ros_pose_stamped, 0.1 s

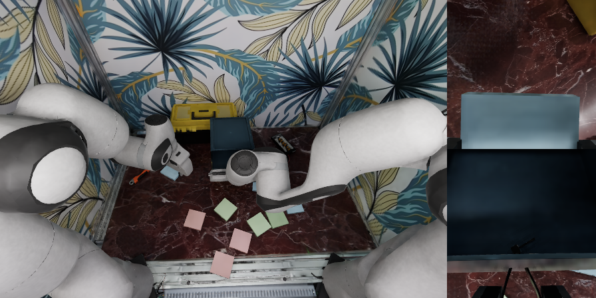R 343 3 185, 40 1 -92, 4 -100 1, 26. L 407 267 152, 0 0 -100, -52 -86 0, 74. Camera -67 64 872, 63 -2 -78, -1 -100 1
right_pose: {position: {x: 0.3432, y: 0.0030, z: 0.1853}, orientation: {x: 0.979, y: 0.022, z: 0.204, w: 0.001}}
right_gripper: {position: 0.0257}
left_pose: {position: {x: 0.4073, y: 0.2668, z: 0.1517}, orientation: {x: -0.963, y: 0.268, z: 0.001, w: 0.000}}
left_gripper: {position: 0.0739}

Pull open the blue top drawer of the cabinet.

right_pose: {position: {x: 0.3090, y: 0.0010, z: 0.1853}, orientation: {x: 0.978, y: 0.022, z: 0.207, w: -0.001}}
right_gripper: {position: 0.0210}
left_pose: {position: {x: 0.4072, y: 0.2668, z: 0.1517}, orientation: {x: -0.963, y: 0.268, z: 0.000, w: 0.000}}
left_gripper: {position: 0.0696}
